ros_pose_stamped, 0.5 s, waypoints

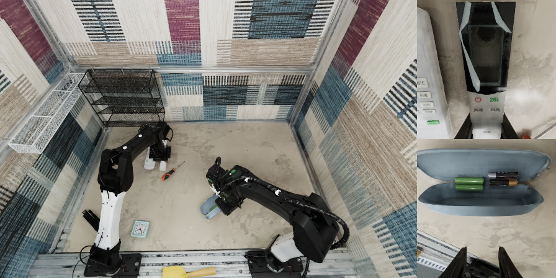R 175 -140 100, -1 -1 -100, 60 -80 0, 36. L 460 174 23, 7 0 -100, 0 -100 0, 28. Camera -114 -61 890, 64 0 -77, -2 -100 -1
right_pose: {position: {x: 0.1745, y: -0.1405, z: 0.1001}, orientation: {x: 0.948, y: 0.319, z: -0.005, w: 0.003}}
right_gripper: {position: 0.0356}
left_pose: {position: {x: 0.4595, y: 0.1740, z: 0.0231}, orientation: {x: -0.999, y: 0.001, z: -0.034, w: 0.002}}
left_gripper: {position: 0.0279}

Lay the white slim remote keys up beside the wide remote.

right_pose: {position: {x: 0.1746, y: -0.1404, z: 0.1000}, orientation: {x: 0.948, y: 0.319, z: -0.005, w: 0.003}}
right_gripper: {position: 0.0347}
left_pose: {position: {x: 0.4584, y: 0.1743, z: 0.0232}, orientation: {x: -0.999, y: 0.001, z: -0.032, w: 0.003}}
left_gripper: {position: 0.0425}
